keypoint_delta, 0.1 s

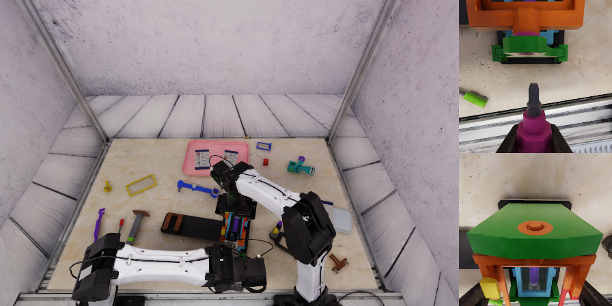R 21 792 402, 1 100 0, 99 -1 -16, 82. L -6 791 208, 5 96 27, 99 -1 -17, 27. Camera 892, 0 75 66, 100 0 0

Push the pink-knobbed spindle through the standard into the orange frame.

R500500500510500498490500502 L497502506474501504527500496
